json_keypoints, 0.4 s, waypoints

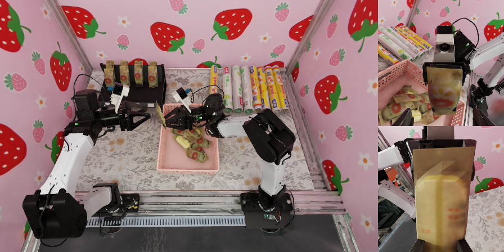R 244 88 237, -29 95 9, 82 30 -50, 31. L 251 157 287, 28 -95 -15, -82 -32 48, 63. Camera -167 -3 889, 51 1 -86, -1 -100 -1
{"right": {"points": [278.5, -25.9, 226.3, 222.8, 80.8, 249.9, 264.7, 96.0, 224.3]}, "left": {"points": [217.1, 270.6, 305.8, 216.8, 143.6, 307.2, 285.0, 170.3, 267.5]}}

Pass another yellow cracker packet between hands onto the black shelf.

{"right": {"points": [278.8, -25.3, 230.5, 224.3, 81.7, 254.7, 265.1, 96.4, 231.5]}, "left": {"points": [214.1, 270.3, 308.7, 212.5, 143.2, 310.9, 281.9, 169.3, 271.7]}}
